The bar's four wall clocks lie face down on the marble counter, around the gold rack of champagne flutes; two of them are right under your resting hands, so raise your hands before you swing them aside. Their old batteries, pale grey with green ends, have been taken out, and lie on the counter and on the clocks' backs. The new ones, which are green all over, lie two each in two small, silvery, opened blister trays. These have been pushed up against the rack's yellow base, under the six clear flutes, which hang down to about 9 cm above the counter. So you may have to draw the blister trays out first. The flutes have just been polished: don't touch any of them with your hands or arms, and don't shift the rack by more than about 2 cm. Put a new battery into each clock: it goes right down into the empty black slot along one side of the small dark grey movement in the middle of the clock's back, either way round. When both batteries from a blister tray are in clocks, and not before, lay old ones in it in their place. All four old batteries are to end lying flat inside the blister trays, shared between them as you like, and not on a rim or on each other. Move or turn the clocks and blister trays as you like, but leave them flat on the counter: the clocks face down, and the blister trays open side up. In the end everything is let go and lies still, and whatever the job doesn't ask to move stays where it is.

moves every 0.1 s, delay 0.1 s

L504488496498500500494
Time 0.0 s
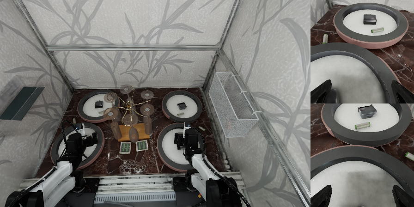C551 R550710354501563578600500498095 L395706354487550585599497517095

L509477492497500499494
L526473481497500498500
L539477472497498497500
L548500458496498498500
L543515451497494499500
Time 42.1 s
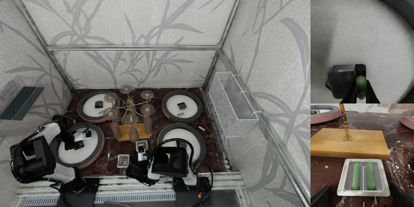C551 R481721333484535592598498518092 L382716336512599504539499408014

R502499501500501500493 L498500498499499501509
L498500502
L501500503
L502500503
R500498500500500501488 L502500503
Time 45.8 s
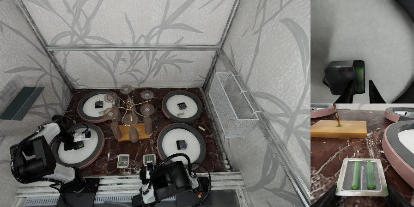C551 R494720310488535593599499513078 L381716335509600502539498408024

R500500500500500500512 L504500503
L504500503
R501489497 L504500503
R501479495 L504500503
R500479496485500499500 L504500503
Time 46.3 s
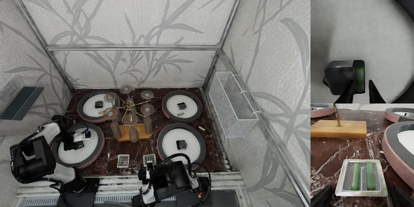C551 R494720310489535593599497513093 L381716335509600502539498408024

R500482498471501498500 L504500503
R501487501462502496460 L504500503
R501495502460500493460 L504500503
R494501503465495492460 L504500503
R485500503469491494466 L504500503
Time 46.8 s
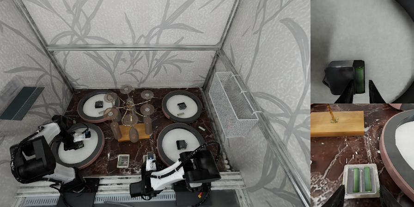C551 R495711312492562578600501509049 L381716335509600502539498408024

R484499504471493498476 L504500503
R486499503470496501492 L504500503
R486505504475497501500 L504500503
R483510504481497500500 L504500503
R484509500488496501500 L504500503
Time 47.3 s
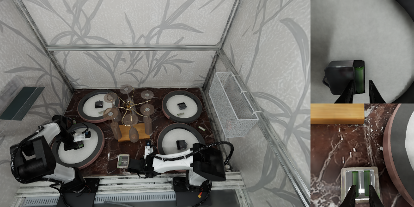C551 R494712317498584554600497508021 L381716335509600502539498408024

R486506497492497502500 L504500503
R487500497495498505500 L504500503
R487497499497499506500 L504500503
R487496499498500506500 L504500503
R487496500498500507500 L504500503
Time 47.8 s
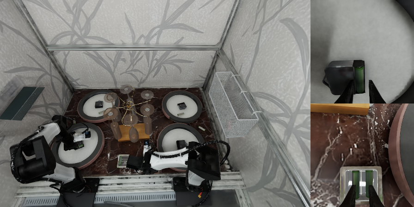C551 R493715316500588547599494512021 L381716335508600502539498408024

R489496500499500506500 L504500503
R492497500499500505500 L504500503
R495497501500500503500 L504500503
R497497501 L504500503
R498497501 L504500503
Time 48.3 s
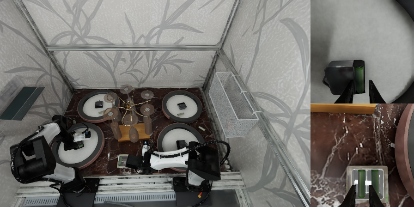C551 R491715316496589546599498512021 L381716335508600502539498408024

R500497501 L504500503
R500498501 L504500503
L504500503
L504500503
L504500503
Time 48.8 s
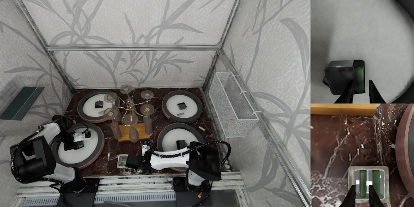C551 R490714316495589546599499512021 L381716335508600502539498408024

L504500503
R502506501 L504500503
R503511502 L504500503
R503513501 L504500503
R506515500 L504500503
R506514499 L504500503
R506514499499499497500 L504500503
